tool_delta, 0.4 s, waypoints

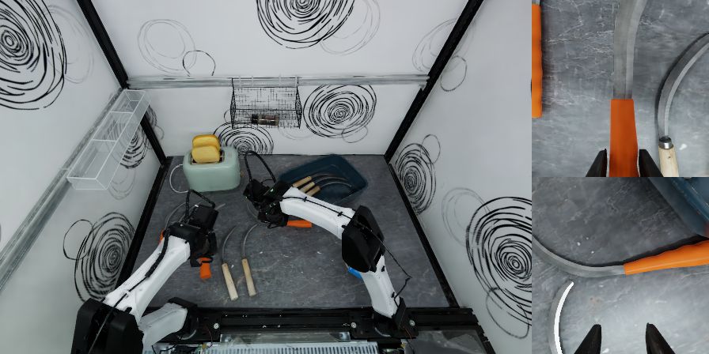R 32 773 452, 6 94 33, 97 2 -24, 35. L -215 782 336, -12 95 29, 97 5 24, 23. Camera 883, 0 76 65, 100 0 0

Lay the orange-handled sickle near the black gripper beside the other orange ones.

R426456458511501473501 L561444523491504508477
